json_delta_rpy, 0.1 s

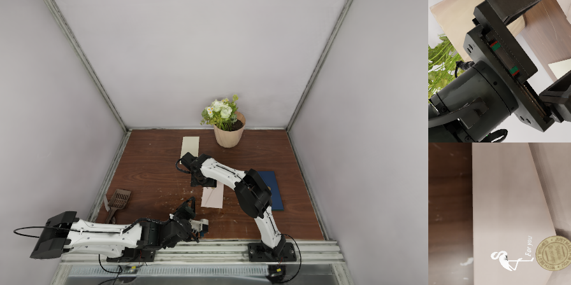R 298 -10 68, 16 -8 -98, -6 -100 7, 80. L 171 36 179, 89 -34 -31, -8 55 -83, 0. Camera -107 -60 903, 63 0 -77, 0 -100 -1

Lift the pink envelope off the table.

{"right": {"position": {"x": 2.9, "y": -1.0, "z": -4.4}, "rotation": {"roll": 0.1, "pitch": -0.2, "yaw": 0.0}, "grip": 0.88}}
